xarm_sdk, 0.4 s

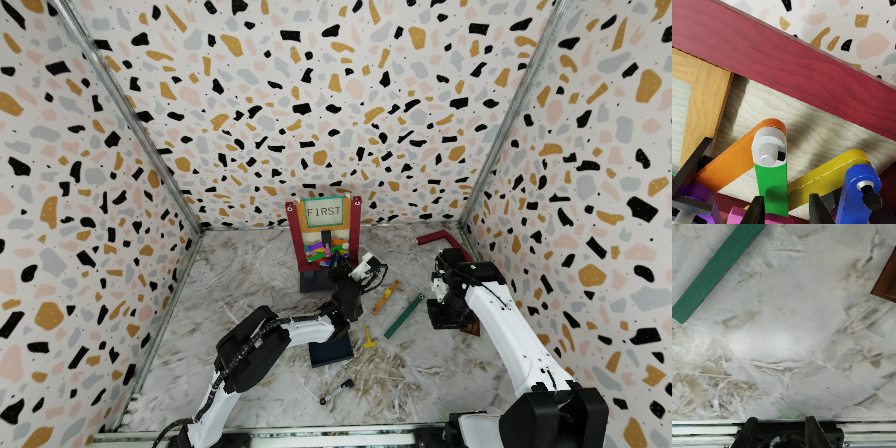R 235 -296 164, 1 0 -100, -1 -100 0, 28. L 452 -31 189, 99 17 3, 9 -41 -91, 25. Camera -43 -27 865, 68 0 -73, -2 -100 -2
right.set_servo_cartesian([235.4, -296.4, 163.6, 179.9, -0.5, -0.6])
right.set_gripper_position(254)
left.set_servo_cartesian([452.0, -31.1, 188.9, -88.4, -24.9, -80.8])
left.set_gripper_position(232)

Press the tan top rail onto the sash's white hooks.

right.set_servo_cartesian([237.7, -294.9, 162.8, 180.0, -0.2, -1.6])
right.set_gripper_position(259)
left.set_servo_cartesian([408.0, -12.9, 218.9, -89.0, -42.8, -91.6])
left.set_gripper_position(242)
